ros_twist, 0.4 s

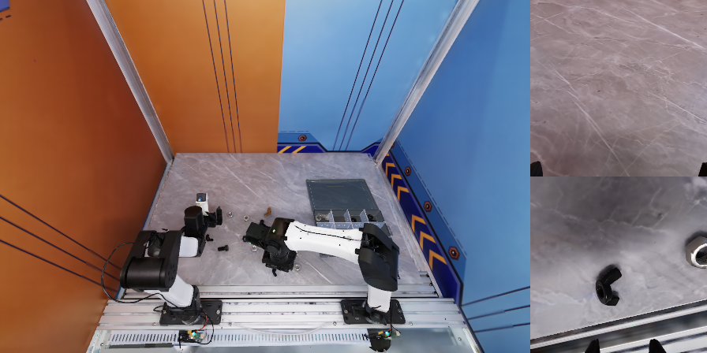R 134 9 74, -3 -3 -100, -26 -96 4, 33. L 377 305 70, 90 1 -44, -1 -100 -5, 95. Camera -123 56 875, 65 0 -76, 0 -100 0

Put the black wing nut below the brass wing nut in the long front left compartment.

right_twist: {linear: {x: -0.002, y: 0.007, z: -0.030}, angular: {x: 0.01, y: 0.01, z: -0.02}}
right_gripper: {position: 0.033}
left_twist: {linear: {x: 0.000, y: 0.000, z: 0.000}, angular: {x: 0.00, y: 0.00, z: 0.00}}
left_gripper: {position: 0.095}
